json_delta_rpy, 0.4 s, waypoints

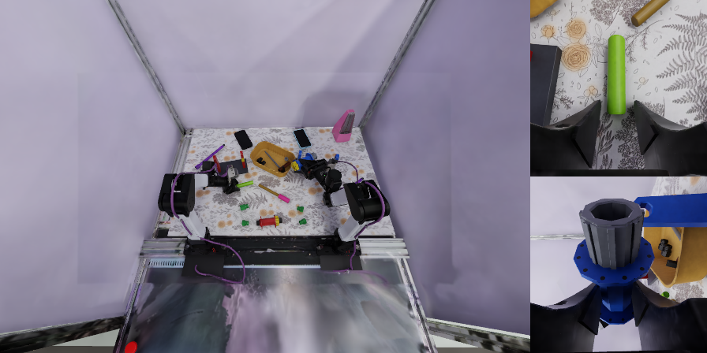R 374 -151 160, 88 48 -3, -2 -2 -100, 34. L 321 182 20, 24 -82 -51, -96 -28 0, 43. Camera -174 11 958, 51 2 -86, 1 -100 -2

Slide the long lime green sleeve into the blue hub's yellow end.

{"right": {"position": {"x": 0.0, "y": 0.0, "z": -0.2}, "rotation": {"roll": 0.0, "pitch": 0.2, "yaw": 0.0}, "grip": 0.00}, "left": {"position": {"x": 0.6, "y": 1.0, "z": -0.9}, "rotation": {"roll": 0.3, "pitch": 0.0, "yaw": 0.2}, "grip": 0.44}}
